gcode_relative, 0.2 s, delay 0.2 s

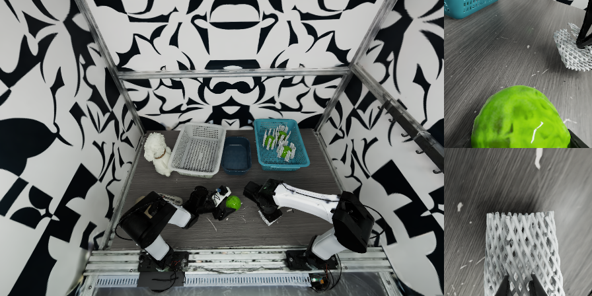R 176 -149 68, 10 -23 -97, -89 -46 1, 18. L 224 26 55, 27 -87 -41, -91 -37 18, 68. Camera -127 63 907, 63 0 -78, -1 -100 0

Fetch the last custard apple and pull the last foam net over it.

T1 G91 G1 X0.0 Y-0.2 Z0.3 A0.0 B-0.2 C0.1 S6.1
T2 G91 G1 X1.1 Y-0.3 Z-5.3 A0.5 B-2.5 C-2.5 S57.5
